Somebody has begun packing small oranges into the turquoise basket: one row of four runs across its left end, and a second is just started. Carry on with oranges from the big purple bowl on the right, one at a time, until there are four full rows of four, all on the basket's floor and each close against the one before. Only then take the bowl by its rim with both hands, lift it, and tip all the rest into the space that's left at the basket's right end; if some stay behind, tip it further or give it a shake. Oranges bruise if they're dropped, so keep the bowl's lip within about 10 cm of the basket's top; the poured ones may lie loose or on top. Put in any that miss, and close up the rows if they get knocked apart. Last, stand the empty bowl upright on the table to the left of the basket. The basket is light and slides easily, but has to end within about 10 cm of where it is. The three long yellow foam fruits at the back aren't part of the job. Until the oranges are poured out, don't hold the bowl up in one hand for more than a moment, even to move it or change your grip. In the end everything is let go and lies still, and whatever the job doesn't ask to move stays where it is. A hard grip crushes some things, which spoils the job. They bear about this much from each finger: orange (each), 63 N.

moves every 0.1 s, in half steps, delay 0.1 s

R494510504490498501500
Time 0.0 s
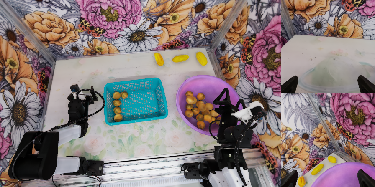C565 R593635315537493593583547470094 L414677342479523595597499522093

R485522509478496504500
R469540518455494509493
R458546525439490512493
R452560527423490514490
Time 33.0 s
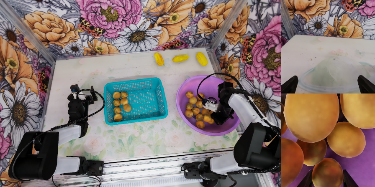C565 R604694301527594480576491565045 L414678342479523595597499522093

R494472500498500498492
R488448505498500498492
R465404510500504504492
R448368520508508507495
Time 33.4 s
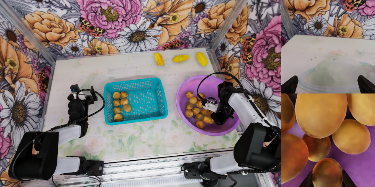C565 R601690300525594477576496565042 L414678342479523595597499522093

R422348520517514513495
R403342507521518520506
R374362497526522530500
R352384493531524536500
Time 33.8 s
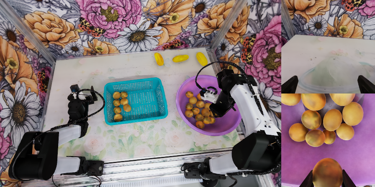C565 R588669305516598485578497562041 L414678342479523595597499522093

R332426492519526541500
R322456495505526546500
R319478503491530543500
R317492505479530539500
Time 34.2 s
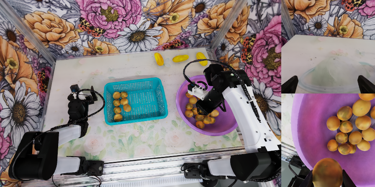C565 R561661304494599490581511557041 L414678342479523595597499522093

R315498507477532534500
R313498506482532533500
R315492507488534533500
R310490518494534534500
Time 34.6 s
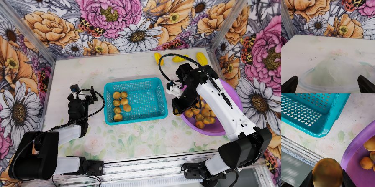C565 R533664302481595476583529547041 L414678342479523595597499522093

R305492530501534536500
R299496537505534540500
R301510540509532541500
R300520544511530541500
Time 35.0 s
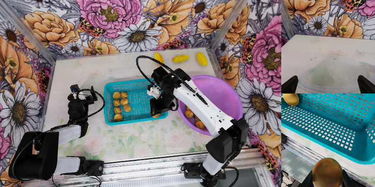C565 R507668302468591474585540535041 L414678342479523595597499522093

R320532545513524535500
R338538546514518529500
R378522545514514523500
R404506547517510521500
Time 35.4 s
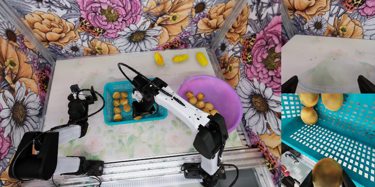C565 R487678302461589475585545528042 L414678342479523595597499522093

R431502541515506517500
R445486536517504517500
R453472535519504519500
R456466531519502519500
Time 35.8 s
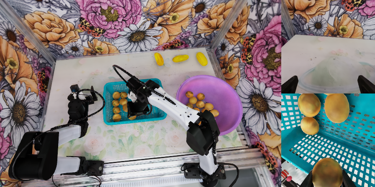C565 R483682303460588475585545526042 L414678342479523595597499522093

R458468529517502517500
R462468527517502517500
R462468527517500517500
R462468527517500517500
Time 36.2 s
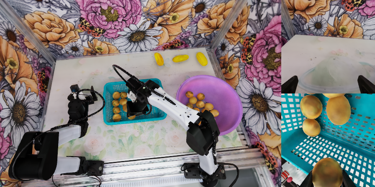C565 R482682304459588477585547526042 L414678342479523595597499522093

R466470526515500515500
R474474520513500513500
R485484513508500507500
R494492506
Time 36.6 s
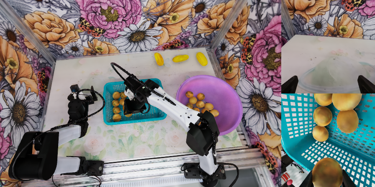C565 R478679307454587481582550528042 L414678342479523595597499522093

R498494504
hold
hold
hold
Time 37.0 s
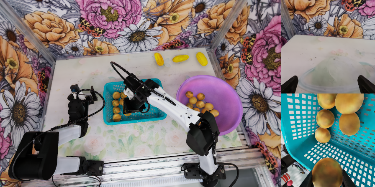C565 R478678307453587482582550529042 L414678342479523595597499522093

R492520505494498500500
R483540509486496499500
R477570506482496497500
R480598497476494494500
R491594485480494495500
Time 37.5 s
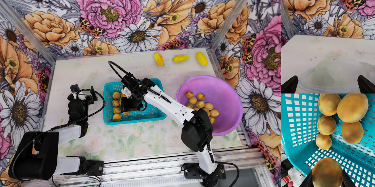C565 R474686309455586478582550527042 L414678342479523595597499522093

R493574483488496501500
R493548481494496506500
R496542478494496504500
R495534480496496504500
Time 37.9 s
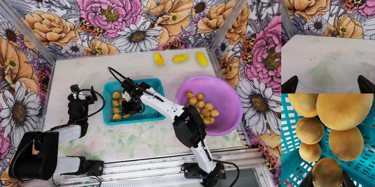C565 R474695308456586475583550526042 L414678342479523595597499522093

R495532482496498504500
R501530482494498502500
R503520484492498501500
R503512486492500501500
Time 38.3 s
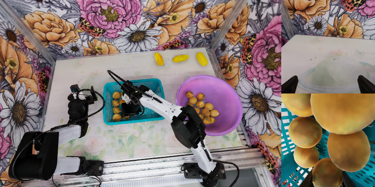C565 R473698308455586476582551527042 L414678342479523595597499522093

R505512486492500499500
R505514484492500499500
R507514484492498499500
R507512484492498499500
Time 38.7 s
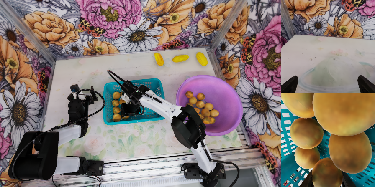C565 R473698307455586475582551527042 L414678342479523595597499522093

R505506490
R502504494
R504504496
R504504498
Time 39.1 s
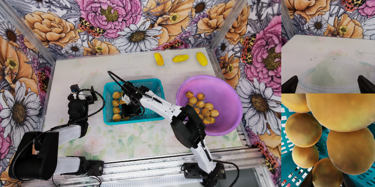C565 R473698306454585473581552526042 L414678342479523595597499522093

R504506498
R504504498
R504504498
R504504498
R502504500
hold
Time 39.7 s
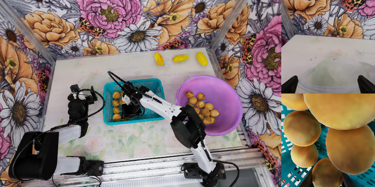C565 R473699306455585472581552526042 L414678342479523595597499522093

hold
R500502502500502500516
R500500502500502500516
R500502502500500500510
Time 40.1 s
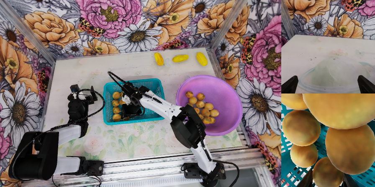C565 R473699306455585472581552526056 L414678342479523595597499522093

hold
R510480507
R517456511
R529408512
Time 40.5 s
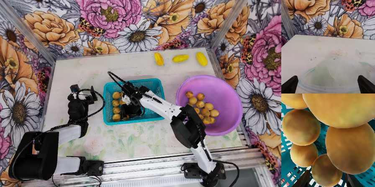C565 R474699305456585471582551526056 L414678342479523595597499522093

R535362517
R563334515508500501500
R590318507510498499500
R631342497517496491500
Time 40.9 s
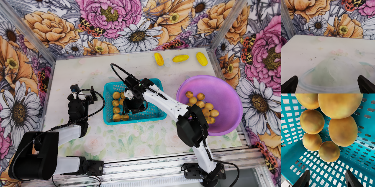C565 R480683309456585472582551525056 L414678342479523595597499522093

R661378496521492482500
R683422493524490474500
R691454490522490468500
R693468492525488466500
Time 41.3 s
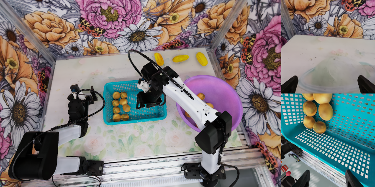C565 R504668310462590479585543530056 L414678342479523595597499522093

R691468496527486466500
R691466496528484468500
R691464496528484468500
R689478488529484466500
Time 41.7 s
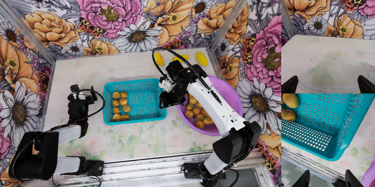C565 R533664311474596488589528535056 L414678342479523595597499522093

R688492484529482464500
R680520475527482462500
R672538478529482462500
R644550480529482466500
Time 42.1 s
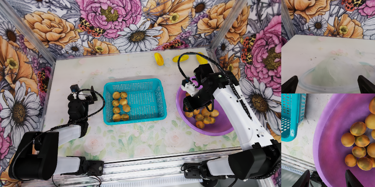C565 R561668307488599496591512540056 L414678342479523595597499522093

R621552489528482470500
R584536500526484476500
R560522508524486480500
R537504515519490483500
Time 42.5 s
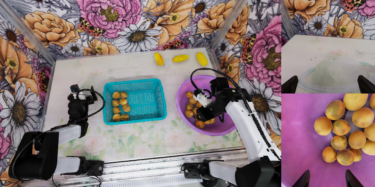C565 R575677302497600503589502546056 L414678342479523595597499522093

R525494512515494487500
R519488509511498489500
R516488503509500491500
R516488499507502492500
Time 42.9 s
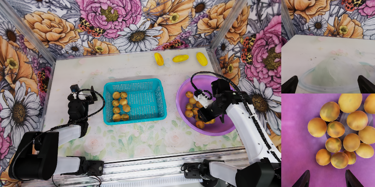C565 R576678304499600507587498548056 L414678342479523595597499522093

R514488499507502492500
R512490499505502492500
R508494499
R504500498
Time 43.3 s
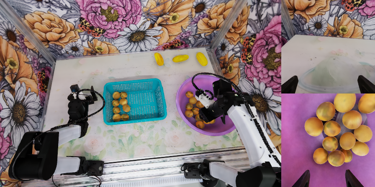C565 R578676304502600509588494548056 L414678342479523595597499522093

hold
hold
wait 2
R504502500496484502500
R510504499492466501500
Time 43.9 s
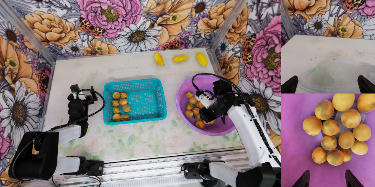C565 R578677304503600509587493549056 L414678342479523595597499522093

R520508497484434501500
R524512500476408502500
R526516500470384502500
R524516498468368504500
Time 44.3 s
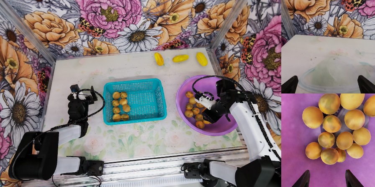C565 R583679304502600502566497575056 L414678342479523595597499522093

R521536491472386504500
R521554485476412504500
R515562485484444503500
R511564485488468503500
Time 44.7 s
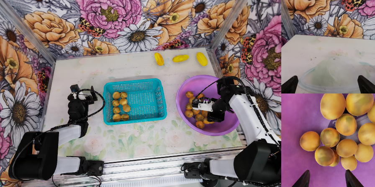C565 R586685303502600492525507596056 L414678342479523595597499522093

R505552492494482502500
R504544498496490502500
R504538498496494502500
R502538496494496502500
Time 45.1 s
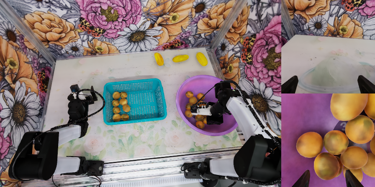C565 R586691302502600492519507598056 L414678342479523595597499522093

R502530494494498502500
R500520494492498501500
R500514494492498501500
R501512492492498501500
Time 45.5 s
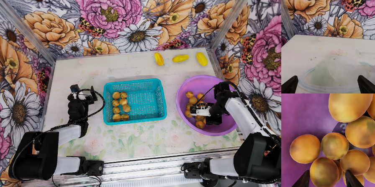C565 R587693303503600493519507598056 L414678342479523595597499522093

R501510492492498501500
R501510492492498501500
R501508492492498501500
R501504492
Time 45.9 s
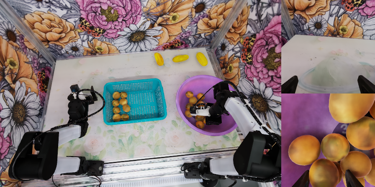C565 R587694302502600491518508598056 L414678342479523595597499522093

R500502494
R500502494
R500502494
R500502494
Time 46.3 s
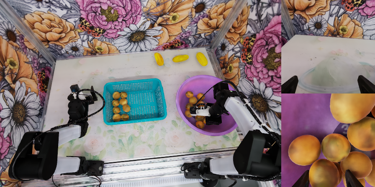C565 R587694302502600491517509598056 L414678342479523595597499522093

R500502494
R500502494
R500502496
hold
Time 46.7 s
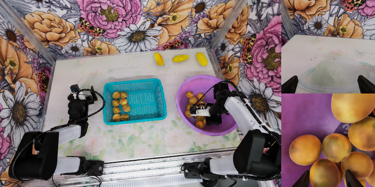C565 R587694302502599490517510598056 L414678342479523595597499522093

R498500498500500500495
R500500498500500500495
R500500498500500500492
R500498502502500498492
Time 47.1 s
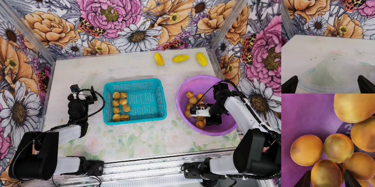C565 R587695301502599488518512598050 L414678342479523595597499522093

R498496504504500498492
R498496504504500498492
R498472506504500500492
R497446508504500500492
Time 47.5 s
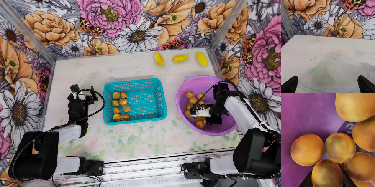C565 R587695301502599487518512598042 L414678342479523595597499522093

R487402515510504503492
R474364524518508505495
R448342530527514510506
R422338528531520516500
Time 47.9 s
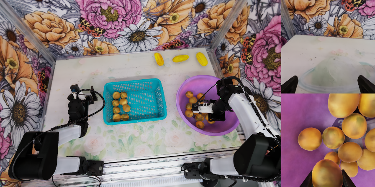C565 R586680305502600494520505598041 L414678342479523595597499522093

R390364530533526520500
R369386539536530525500
R348428549536532527500
R341454563540536527500
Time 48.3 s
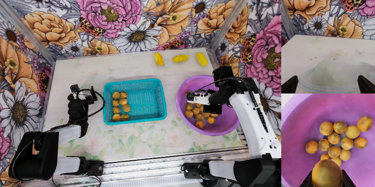C565 R567663310495599509527492596041 L414678342479523595597499522093

R338474578544538527500
R337480592550540530500
R338488601550540528500
R340496607550540528500
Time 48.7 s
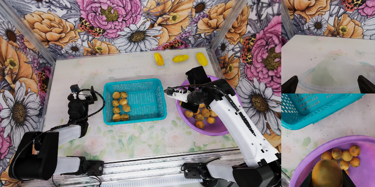C565 R543663316489596524538481591041 L414678342479523595597499522093

R335496612550540528500
R335488614554540530500
R331480616556540532500
R325466622562538537500
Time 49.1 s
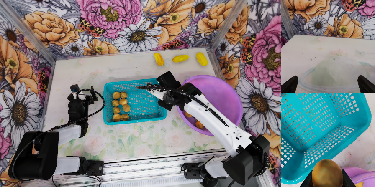C565 R520672325490592538549471582041 L414678342479523595597499522093

R325470624559536538500
R329480618556532536500
R352492606544524531500
R373498593536518529500
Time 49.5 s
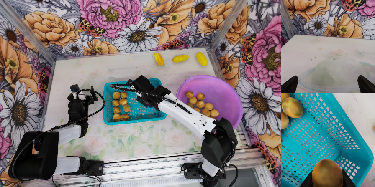C565 R496680337490584553559462572041 L414678342479523595597499522093

R406482573530514526500
R430464559528510526500
R444448548526508524500
R447442542524506524500
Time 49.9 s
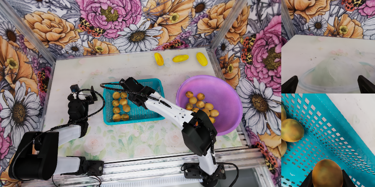C565 R490686341491583555562461568041 L414678342479523595597499522093

R449444538524506524500
R455448535522504522500
R458450531521504520500
R460452531521504520500
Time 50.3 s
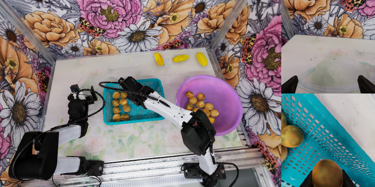C565 R488685342490582557563461567041 L414678342479523595597499522093

R462452531521504520500
R460450531521502520500
R464454529519502517500
R470462524515502515500
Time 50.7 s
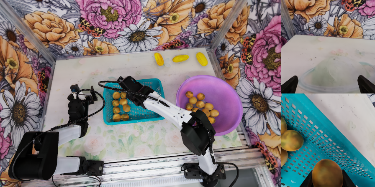C565 R486682344488579561565460565041 L414678342479523595597499522093

R483476517509502511500
R491492509506500506500
R498500504
hold
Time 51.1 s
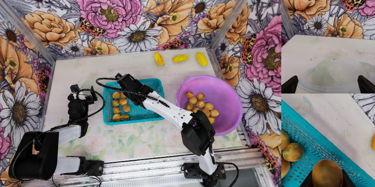C565 R483678347484575564567460562041 L414678342479523595597499522093

R504506498
R506508496
R506508494
R506508494
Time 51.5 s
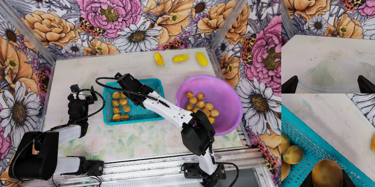C565 R483678347484574565568460562041 L414678342479523595597499522093

R504506496
hold
hold
hold
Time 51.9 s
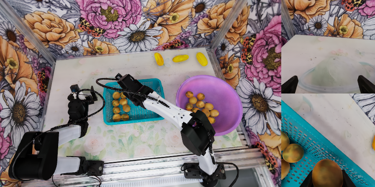C565 R483679347484575564567460563041 L414678342479523595597499522093

R505520492
R507540484
R505568482498502500500
R495572486
R476550498506502506500
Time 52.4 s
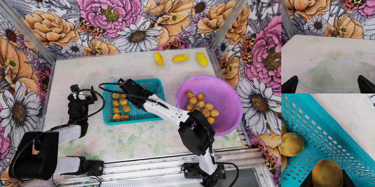C565 R486690343487578562566460564041 L414678342479523595597499522093

R469544506507502509500
R471538510506502506500
R479534511504504504500
R483528509
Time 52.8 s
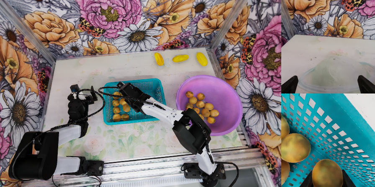C565 R483696344485576563566460564041 L414678342479523595597499522093

R483526509
R483514507
R485504507504502504500
R485494507504502504500
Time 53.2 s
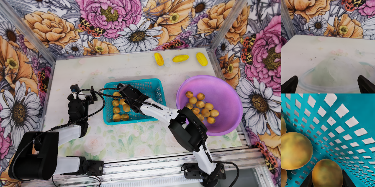C565 R482701344486577562566460564041 L414678342479523595597499522093

R487492507506502504500
R488494505504502504500
R488494505504502504500
R490496503
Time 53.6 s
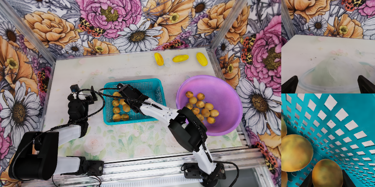C565 R482700344485576563566460563041 L414678342479523595597499522093

R492496503
R496496504
R498496504
R500496502
